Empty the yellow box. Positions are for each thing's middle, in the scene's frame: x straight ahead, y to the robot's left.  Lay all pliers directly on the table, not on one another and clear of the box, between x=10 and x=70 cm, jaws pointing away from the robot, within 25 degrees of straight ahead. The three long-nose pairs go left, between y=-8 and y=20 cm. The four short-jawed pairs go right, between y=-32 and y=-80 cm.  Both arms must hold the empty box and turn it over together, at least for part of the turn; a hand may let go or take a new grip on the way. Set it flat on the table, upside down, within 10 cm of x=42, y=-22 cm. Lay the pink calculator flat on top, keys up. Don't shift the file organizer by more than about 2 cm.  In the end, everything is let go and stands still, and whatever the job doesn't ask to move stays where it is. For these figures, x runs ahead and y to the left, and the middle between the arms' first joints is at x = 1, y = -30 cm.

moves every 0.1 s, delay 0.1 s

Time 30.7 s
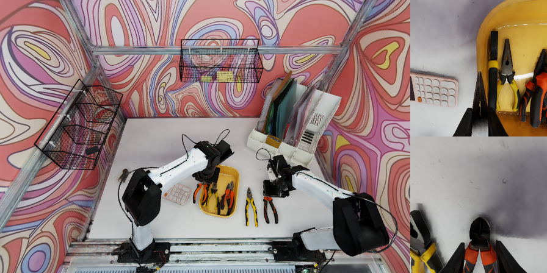C551 R569710342488598513599512499036 L491693347493599515597510479016

R469430510502505503500 L442484495511497492490
R450455507499508504500 L441485494511498493490
R439475509497512505500 L441486494511499493490
R433489513497515506500 L442493493511499494490
R431490520500518507500 L442499493510499495490
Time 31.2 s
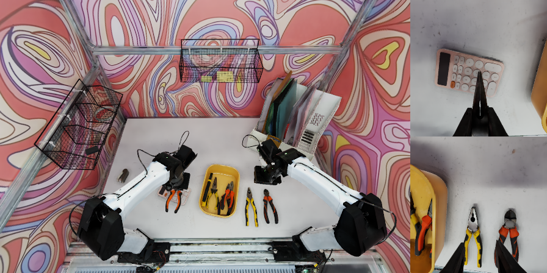C551 R551695346487598512599514495036 L462694341498598521599505488016

R429490525503519508500 L445508493510498496490
R426490529506518509500 L446514495509498496490
R425495530506517509500 L448517497510499496490
R425498530506516509500 L449518499510499497490
R434498528506515508500 L458513503511502498490
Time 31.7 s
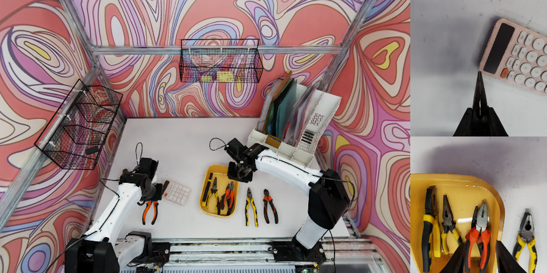C551 R524699352486598513596517479036 L437706332499598522600500503016

R443497525506513508500 L466508507512503499490
R463492519505509507500 L482498513511506500490
R477487514505506506500 L492491516511507501490
R487485511505504505500 L499486517510506501490
R489484509505502505500 L500487515509504501490
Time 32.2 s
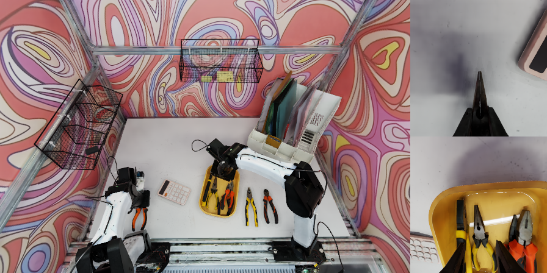C551 R513702356485598516593519469036 L428711331502597525600498502016

R488485509505501505500 L500487512507503501490
R489485509505501505500 L499488511507502501490
R489486508504500504500 L499489510506501501490
R492490505503500503500 L498490509505500501490
R496494502 L498492507503500501490
